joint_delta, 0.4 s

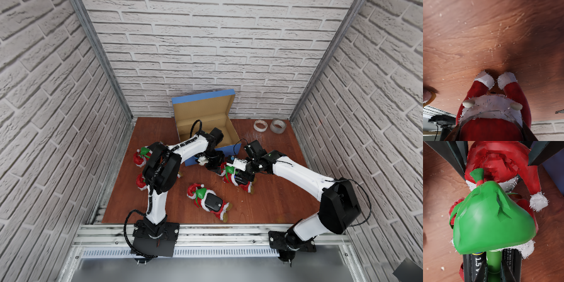R joints 37 90 64 -42 -12 -37, 269 -65 112, 17 37 -91, 96 -27 7, 13. L joints -32 111 85 -55 26 -107, 296 31 93, -12 -45 -88, 96 -28 1, 48. Camera -135 83 886, 61 1 -79, 7 -100 4

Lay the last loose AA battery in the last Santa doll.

R498495493499499494496 L500500500500500500495
